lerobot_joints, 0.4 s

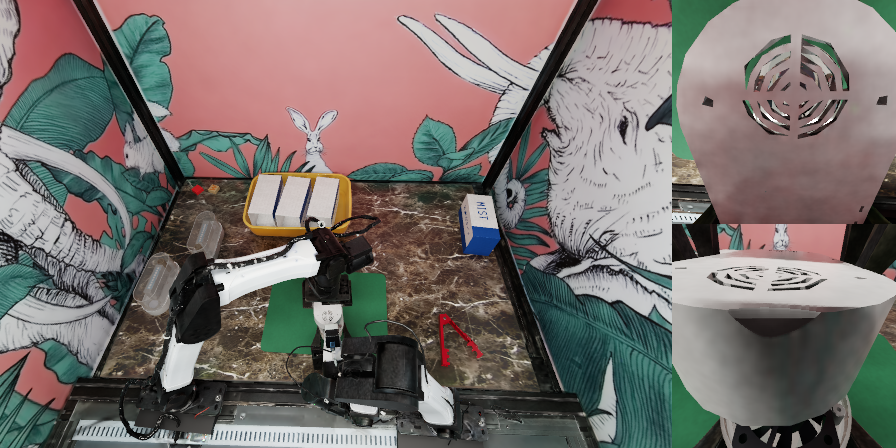R joints 86 120 22 65 73 31, 179 -37 43, 97 17 -16, 17 -99 1, 61. L joints -56 119 104 -76 -1 -64, 219 -25 114, -3 2 -100, 13 -99 -2, 70. Camera -106 -73 878, 60 5 -80, 8 -100 0
{"right_j1.pos": 85.8, "right_j2.pos": 119.6, "right_j3.pos": 21.9, "right_j4.pos": 65.2, "right_j5.pos": 73.2, "right_j6.pos": 30.7, "right_grip.pos": 64, "left_j1.pos": -55.9, "left_j2.pos": 118.7, "left_j3.pos": 104.1, "left_j4.pos": -76.3, "left_j5.pos": -0.5, "left_j6.pos": -64.4, "left_grip.pos": 74}

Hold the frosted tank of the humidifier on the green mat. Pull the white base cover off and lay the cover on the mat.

{"right_j1.pos": 85.8, "right_j2.pos": 120.4, "right_j3.pos": 22.1, "right_j4.pos": 65.2, "right_j5.pos": 73.3, "right_j6.pos": 30.2, "right_grip.pos": 21, "left_j1.pos": -50.8, "left_j2.pos": 103.5, "left_j3.pos": 86.2, "left_j4.pos": -70.6, "left_j5.pos": -1.1, "left_j6.pos": -59.3, "left_grip.pos": 30}
